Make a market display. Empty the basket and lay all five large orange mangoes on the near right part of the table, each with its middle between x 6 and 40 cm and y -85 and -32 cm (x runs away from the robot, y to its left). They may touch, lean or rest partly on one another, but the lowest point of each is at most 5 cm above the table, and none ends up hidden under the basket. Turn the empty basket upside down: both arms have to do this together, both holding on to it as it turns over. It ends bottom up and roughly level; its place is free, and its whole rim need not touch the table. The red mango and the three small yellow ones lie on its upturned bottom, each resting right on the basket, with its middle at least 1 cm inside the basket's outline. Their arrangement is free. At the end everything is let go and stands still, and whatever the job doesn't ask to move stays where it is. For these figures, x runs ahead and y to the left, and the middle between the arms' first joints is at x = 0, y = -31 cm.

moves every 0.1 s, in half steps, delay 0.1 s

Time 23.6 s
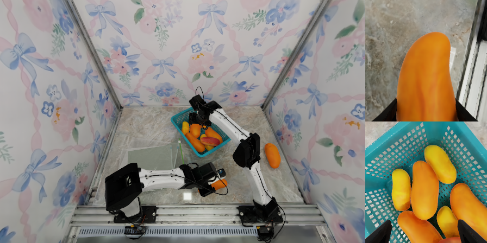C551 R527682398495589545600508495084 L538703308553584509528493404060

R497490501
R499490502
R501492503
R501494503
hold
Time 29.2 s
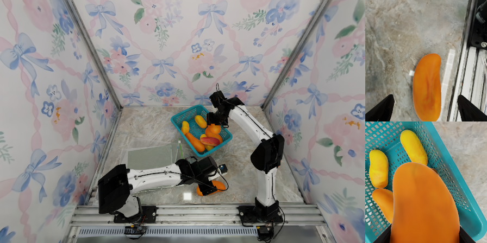C551 R551676386492595531600507504065 L537689310554584509523495403084

R575446441512500504500 L481446540506512515500
R571446448513500505500 L478466561505512516495
R569450448513498505500 L479490568503514520495
R568458446512498504500 L482514567502518522491
R567462443512498504500 L485522565501520523491
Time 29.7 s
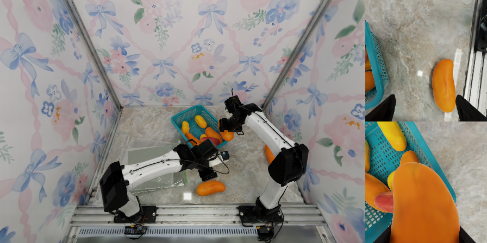C551 R566674376493595532600507502065 L537677322553584513519503402079

R567462443512498504500 L488518564501520519491
R567462443512496504500 L493512567502520517494
R567464443510496503500 L492514569503520515500
R566468440508496502500 L494518570502520517500
R565470439508494502500 L493522567500520516500
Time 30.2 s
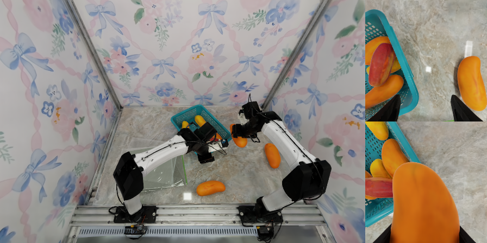C551 R581672366492594533600508501065 L537676340548587514511510401067

R565474435506494501500 L493524567500520516500
R565476430506494501500 L493526567499520515500
R563480430504494500500 L493526567499518515500
R560484428504492500500 L494528565499518515500
R559488429504492502500 L494530562498518517500
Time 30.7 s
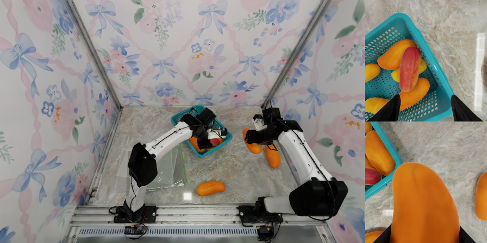C551 R596671356492593535600508499065 L537675359544588516503517401067

R534488446502492501500 L493530535495514513500
R528492449502490501500 L491532529492514514500
R520496454504490502500 L489532524492512514500
R525500450504492502500 L495528534493512512500
R516494461504494502500 L490534518492508511500
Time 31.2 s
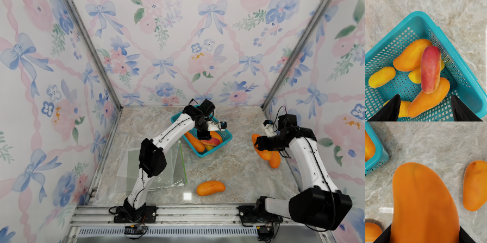C551 R607673348492593535600508500065 L538674371542589518495522403067

R506494467504492502500 L488538498487506511500
R502496471504494502500 L489536483485504510500
R505500471 L495530484487504507500
R504496472504496500500 L498530487488502505500
R502492479506496501500 L498532487488502505500
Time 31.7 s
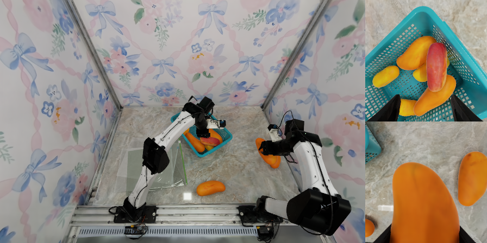C551 R611676343491594533600509501065 L537675373540590517492521403067

R502492480506496501500 L499530490490502506500
R502492483506496501500 L499522493494500503500
R501492482506498501500 L498510495
R497488485507498499500
R492484489509498500500
